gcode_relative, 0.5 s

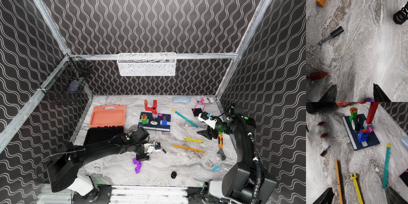R 300 -287 224, 41 65 -64, 89 -44 12, 74. L 194 9 77, 2 -45 -89, -100 -10 2, 54. Camera -82 -44 870, 66 4 -75, 3 -100 -3

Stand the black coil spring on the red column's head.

T1 G91 G1 X0.0 Y0.0 Z0.0 A0.0 B0.0 C0.0 S74.4
T2 G91 G1 X-34.6 Y-44.4 Z5.3 A-6.4 B-1.2 C-3.6 S59.9
